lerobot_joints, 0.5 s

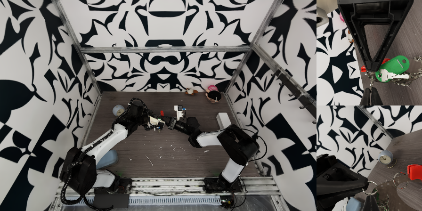R joints 37 102 38 63 -24 49, 332 26 200, 49 87 1, 57 -31 -76, 1. L joints -28 79 56 -11 17 87, 340 72 211, 55 -61 -57, -55 24 -80, 1. Camera -116 62 885, 62 -1 -78, -1 -100 1
{"right_j1.pos": 36.5, "right_j2.pos": 102.3, "right_j3.pos": 38.5, "right_j4.pos": 63.1, "right_j5.pos": -24.4, "right_j6.pos": 48.9, "right_grip.pos": 1, "left_j1.pos": -27.6, "left_j2.pos": 79.3, "left_j3.pos": 55.6, "left_j4.pos": -10.8, "left_j5.pos": 16.5, "left_j6.pos": 87.2, "left_grip.pos": 1}

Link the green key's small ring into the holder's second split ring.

{"right_j1.pos": 36.5, "right_j2.pos": 100.7, "right_j3.pos": 36.4, "right_j4.pos": 63.4, "right_j5.pos": -24.3, "right_j6.pos": 48.9, "right_grip.pos": 0, "left_j1.pos": -27.0, "left_j2.pos": 79.1, "left_j3.pos": 55.2, "left_j4.pos": -10.2, "left_j5.pos": 19.1, "left_j6.pos": 87.8, "left_grip.pos": 0}
